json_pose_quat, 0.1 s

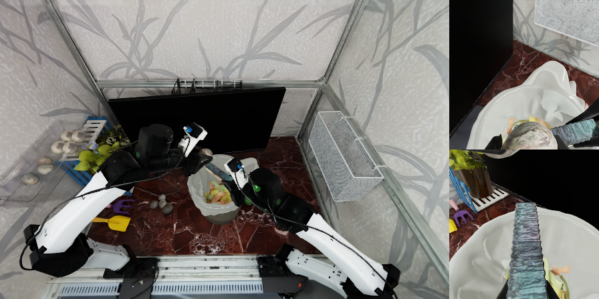R 211 -78 336, 63 67 -40, 73 -69 0, 23. L 256 -6 422, 49 -74 -46, -82 -57 3, 40. Camera -122 -65 894, 65 -1 -76, -1 -100 0
{"right": {"position": [0.211, -0.078, 0.336], "rotation": [0.218, -0.769, -0.331, -0.502], "gripper": 0.023}, "left": {"position": [0.256, -0.006, 0.422], "rotation": [0.253, 0.761, -0.388, 0.453], "gripper": 0.040}}

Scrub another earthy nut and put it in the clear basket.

{"right": {"gripper": 0.000}, "left": {"position": [0.258, 0.013, 0.421], "rotation": [0.230, 0.781, -0.352, 0.461], "gripper": 0.000}}
